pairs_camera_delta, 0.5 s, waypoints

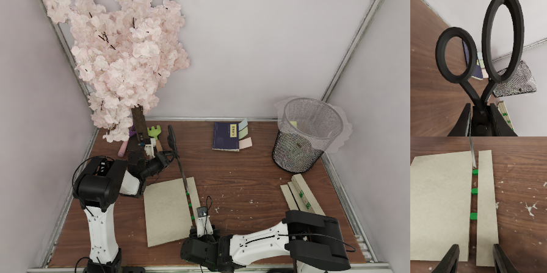R -23 329 833, -28 -14 95, 96 -11 27, 39. L -131 74 986, 72 -41 56, 40 -42 -82, 22. Camera 888, 2 -66 -75

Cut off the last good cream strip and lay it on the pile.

R: position x=+6 y=-2 z=+1 rotation rx=+2.8 ry=+1.3 rz=+1.1 grip=-1 | L: position x=+0 y=+0 z=+0 rotation rx=-0.1 ry=+0.0 rz=-0.1 grip=-22
